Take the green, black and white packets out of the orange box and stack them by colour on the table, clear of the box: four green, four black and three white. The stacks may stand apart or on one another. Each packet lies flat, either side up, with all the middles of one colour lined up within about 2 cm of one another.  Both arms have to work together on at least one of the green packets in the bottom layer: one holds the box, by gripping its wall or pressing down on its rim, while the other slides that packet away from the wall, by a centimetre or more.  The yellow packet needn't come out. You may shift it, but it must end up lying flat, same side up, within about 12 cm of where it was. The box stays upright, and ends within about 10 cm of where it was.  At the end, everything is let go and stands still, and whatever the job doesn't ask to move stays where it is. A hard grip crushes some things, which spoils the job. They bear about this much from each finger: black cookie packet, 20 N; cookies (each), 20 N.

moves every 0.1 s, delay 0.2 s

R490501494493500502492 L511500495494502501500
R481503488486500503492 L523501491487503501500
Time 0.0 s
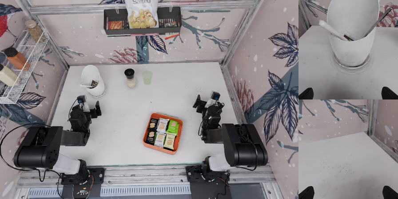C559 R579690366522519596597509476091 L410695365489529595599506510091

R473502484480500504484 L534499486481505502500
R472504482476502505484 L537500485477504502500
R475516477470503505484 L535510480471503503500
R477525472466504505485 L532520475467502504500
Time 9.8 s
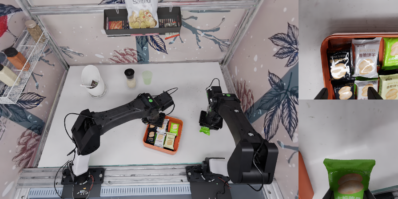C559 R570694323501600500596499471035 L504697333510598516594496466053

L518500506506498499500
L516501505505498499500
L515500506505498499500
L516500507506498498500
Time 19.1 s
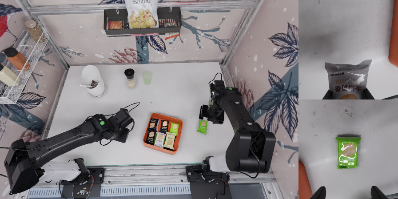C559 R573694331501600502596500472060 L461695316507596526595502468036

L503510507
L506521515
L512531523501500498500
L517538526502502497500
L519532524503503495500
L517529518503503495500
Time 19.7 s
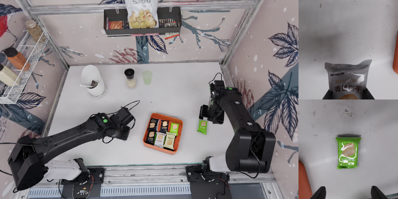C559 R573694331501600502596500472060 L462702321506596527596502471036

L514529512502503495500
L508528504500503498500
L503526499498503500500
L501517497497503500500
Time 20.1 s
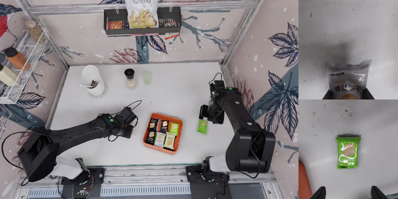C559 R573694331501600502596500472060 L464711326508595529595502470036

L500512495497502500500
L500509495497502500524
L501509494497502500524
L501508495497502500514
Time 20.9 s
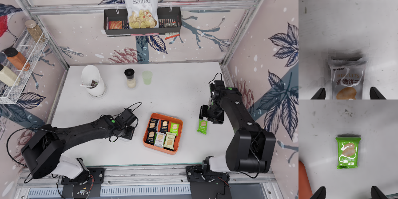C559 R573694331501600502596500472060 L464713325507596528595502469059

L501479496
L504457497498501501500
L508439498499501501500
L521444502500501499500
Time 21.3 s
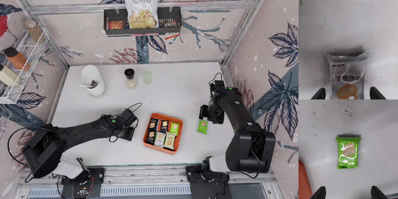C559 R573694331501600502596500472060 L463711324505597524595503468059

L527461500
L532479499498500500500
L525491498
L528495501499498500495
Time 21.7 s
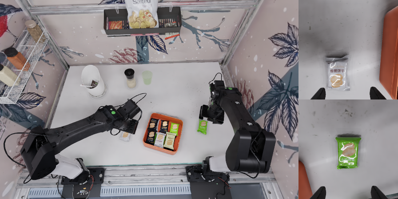C559 R573694331501600502596500472060 L473696327509596526594500467059

L535494503500498499495
L544494506500499498495
L533495505501499499495
L532495504501498499495
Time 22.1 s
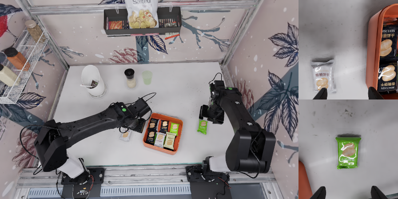C559 R573694331501600502596500472060 L485696329509596525594499466053

L534495504
L544494507501499498500
L545496507
L538497505
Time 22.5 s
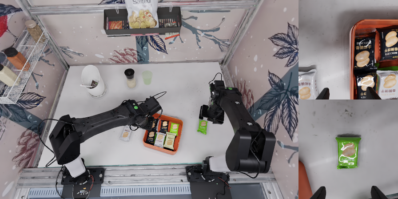C559 R573694331501600502596500472060 L495696331511596524594498467049

L532496503
L526497501500498500500
L518496500
L514497500
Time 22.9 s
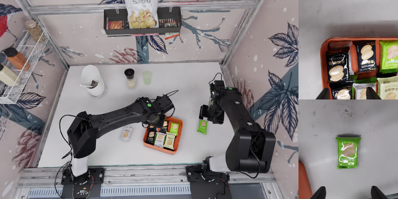C559 R573694331501600502596500472060 L507697333513596524594496466049

L513497500
L514498499
L513498498
L511498498
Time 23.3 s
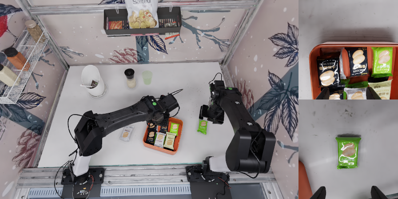C559 R573694331501600502596500472060 L511696334513596524595496468049

L511498499
L511498499
L509498499
L506498498
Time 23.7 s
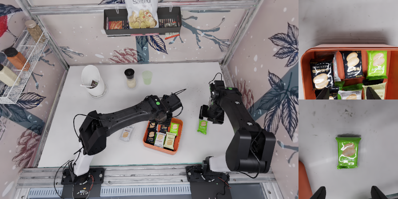C559 R573694331501600502596500472060 L514696335513596524595496468049

L503498497
L503498497
L503498497
L503498498
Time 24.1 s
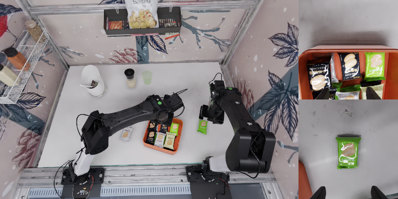C559 R573694331501600502596500472060 L514697335512596524595496468049

L502498499
hold
hold
hold
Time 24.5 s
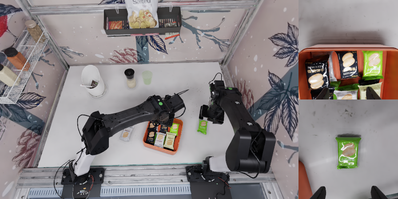C559 R573694331501600502596500472060 L515696334512596524595496468049

hold
hold
hold
L505505501500493499500
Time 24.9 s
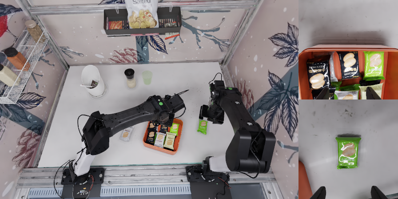C559 R573694331501600502596500472060 L515696334511596525595497468049

L510512501500486499500
L509515500500488500500
L504515499499492500500
L500516500500496500500
L501517503501497498500
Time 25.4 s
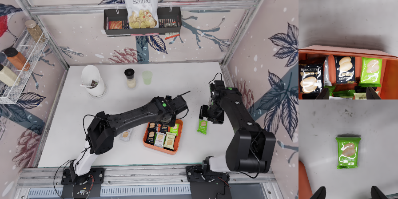C559 R573694331501600502596500472060 L518700334509596526597497477049

L501522503
L502524502
L502523502
L500524502
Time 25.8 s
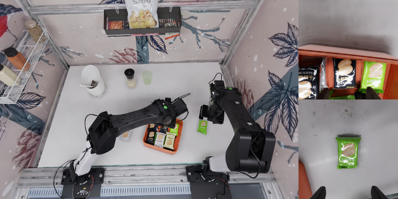C559 R573694331501600502596500472060 L518704334509596526598496479049

L498523500
L498521500
L498518500
L497516500
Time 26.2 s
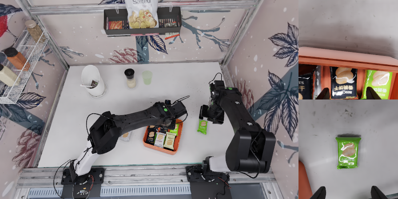C559 R573694331501600502596500472060 L518710334509596526598496480049

L497515500
L497515500
L496512500499500501500
L495511499
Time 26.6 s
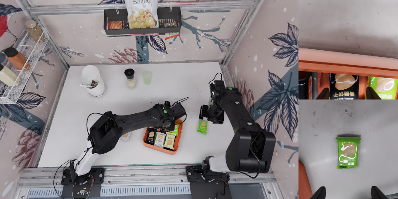C559 R573694331501600502596500472060 L518713334510596527598495480049

L494509499
L494509499
L495508499499500502495
L495508499499500502495
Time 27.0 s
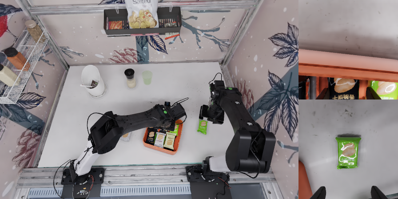C559 R573694331501600502596500472060 L519713335510596527598495480049

L495507499499500502495
L495507499499500502495
L495507499499500502495
L495506499499500502495
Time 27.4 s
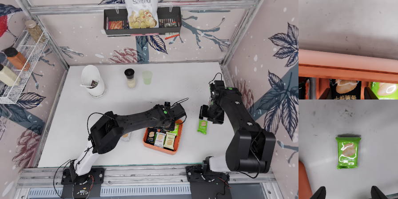C559 R573694331501600502596500472060 L518714335510596527598496480042

L496505499499500501495
L497504499499500501495
L498503498
L499502498
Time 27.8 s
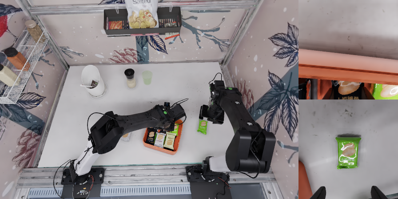C559 R573694331501600502596500472060 L518715335509596527598497480035

L499502498
L499502498
L499502498
L500502498
L499491497
L499481496
L495468494498500502500
L491454492498500503500
L482439495498500502500
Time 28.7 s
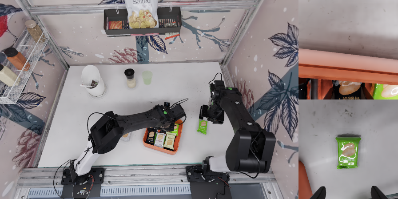C559 R573694331501600502596500472060 L517714334507596526598498480034

L475428499
L467432507502500496500
L464439516505500492500
L467454519506500491500
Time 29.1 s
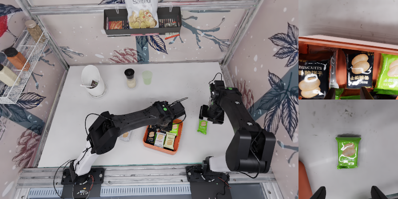C559 R573694331501600502596500472060 L510704331501598521598503479034

L466470518505502493500
L469479516504504494500
L468480516504505493500
L466478519506505493500
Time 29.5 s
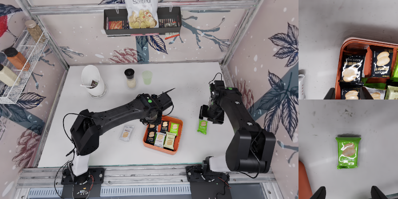C559 R573694331501600502596500472060 L496698335501598521598503481034

L467476520507506493500
L468477520507508493500
L470479519507508494500
L472481518507508494500
